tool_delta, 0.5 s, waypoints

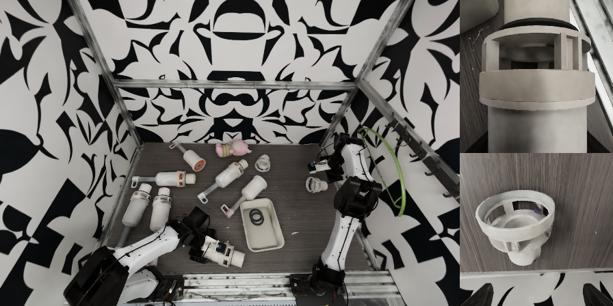R 509 786 550, 6 99 8, -6 -8 100, 80. L -41 858 215, 53 84 -9, -31 9 -95, 71. Camera 900, 3 76 65, 100 -4 0

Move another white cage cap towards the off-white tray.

R499482523510500496501 L497502501499499499486
